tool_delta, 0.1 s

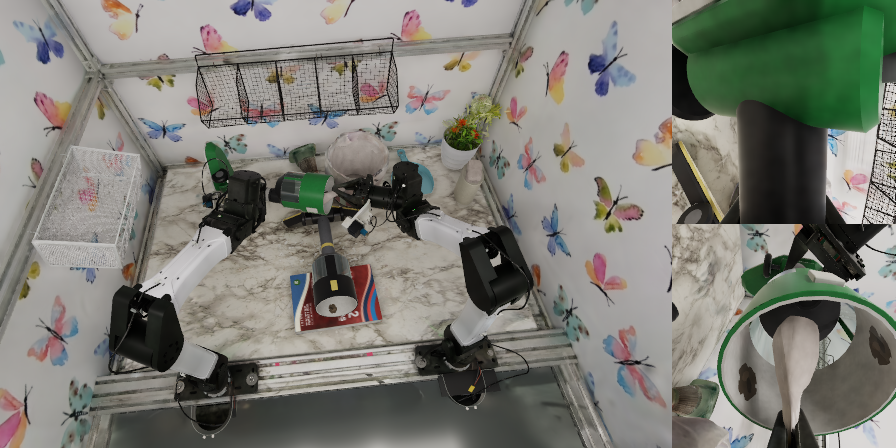R -9 721 574, -95 10 30, -15 -98 -13, 6. L -227 739 586, -7 53 84, 5 -84 53, 36. Camera 970, -2 84 55, 100 2 0

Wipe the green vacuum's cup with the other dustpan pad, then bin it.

R512496505501504558494 L500500500500500500464
